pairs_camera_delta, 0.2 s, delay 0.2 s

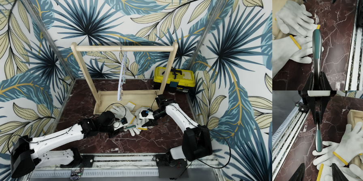R 41 209 754, -80 51 31, -26 -77 58, 46. L -97 255 752, 60 33 73, 29 76 -58, 13. Camera 888, 2 -62 -78

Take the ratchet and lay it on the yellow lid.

R: position x=-1 y=+1 z=-5 rotation rx=-1.3 ry=-0.5 rz=+0.5 grip=+1 | L: position x=+3 y=-5 z=-5 rotation rx=+0.6 ry=+1.2 rz=-0.9 grip=-13
